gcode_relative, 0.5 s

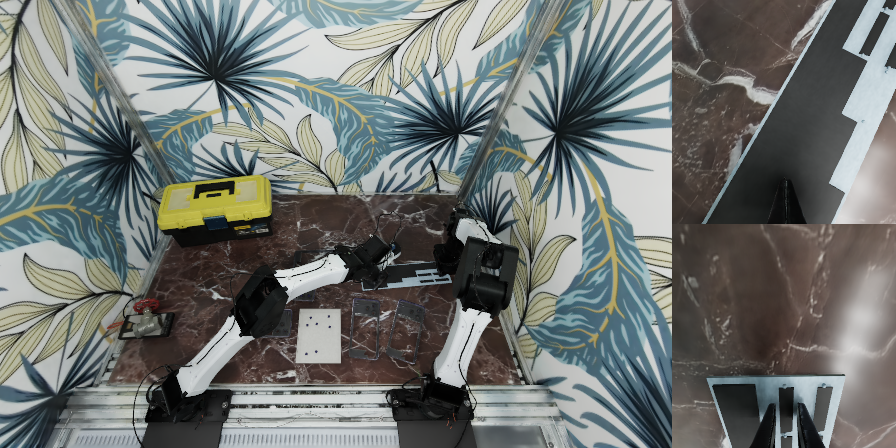R 376 -414 15, -2 1 -100, -100 -8 2, 14. L 363 -210 20, 32 -46 -83, -82 -58 0, 0. Camera -110 -61 878, 62 -1 -78, -1 -100 0

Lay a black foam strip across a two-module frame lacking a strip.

T1 G91 G1 X0.4 Y-0.7 Z2.0 A0.2 B-0.3 C-0.2 S3.1
T2 G91 G1 X0.2 Y-0.3 Z0.3
